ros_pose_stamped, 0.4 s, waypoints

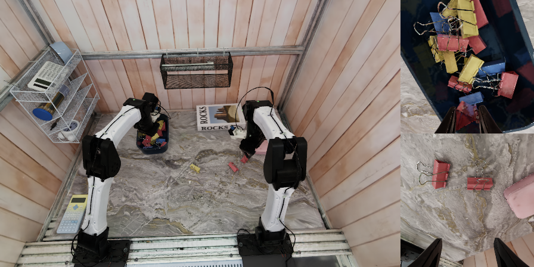R 347 -309 127, -8 -11 -99, 76 -65 1, 62. L 492 171 105, 26 10 -96, -36 -91 -19, 24. Camera -142 -72 857, 64 -1 -77, -4 -100 -2
right_pose: {position: {x: 0.3467, y: -0.3086, z: 0.1267}, orientation: {x: 0.906, y: 0.419, z: -0.060, w: 0.031}}
right_gripper: {position: 0.0622}
left_pose: {position: {x: 0.4917, y: 0.1713, z: 0.1046}, orientation: {x: -0.971, y: 0.195, z: -0.117, w: 0.075}}
left_gripper: {position: 0.0244}

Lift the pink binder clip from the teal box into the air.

right_pose: {position: {x: 0.3448, y: -0.3067, z: 0.1351}, orientation: {x: 0.904, y: 0.421, z: -0.059, w: 0.033}}
right_gripper: {position: 0.0621}
left_pose: {position: {x: 0.4893, y: 0.1783, z: 0.1445}, orientation: {x: -0.969, y: 0.195, z: -0.131, w: 0.078}}
left_gripper: {position: 0.0121}
